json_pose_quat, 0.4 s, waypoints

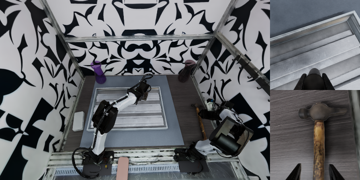R 258 -462 64, 45 8 -89, -12 -98 -16, 43. L 432 -9 104, 59 -21 -78, -35 -94 -1, 23. Camera -101 72 880, 60 -2 -80, -3 -100 0
{"right": {"position": [0.258, -0.462, 0.064], "rotation": [0.062, -0.969, 0.079, -0.227], "gripper": 0.043}, "left": {"position": [0.432, -0.009, 0.104], "rotation": [0.054, 0.928, -0.169, 0.328], "gripper": 0.023}}

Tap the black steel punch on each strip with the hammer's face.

{"right": {"position": [0.259, -0.462, 0.064], "rotation": [0.059, -0.969, 0.079, -0.225], "gripper": 0.044}, "left": {"position": [0.466, -0.109, 0.097], "rotation": [0.107, 0.888, -0.308, 0.324], "gripper": 0.009}}
